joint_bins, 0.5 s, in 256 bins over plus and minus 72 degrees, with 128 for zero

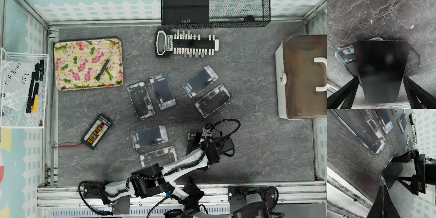R joints 104 101 56 -58 46 44, 59 -38 60, 74 2 -67, 61 -42 67, 0. L joints -66 129 103 -63 0 -56, 179 -89 20, -1 0 -100, -16 -99 0, 92. Camera 218 79 1457, 9 0 -100, 3 -100 0

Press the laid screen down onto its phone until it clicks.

128 128 128 128 128 128 0 128 127 128 128 128 128 179
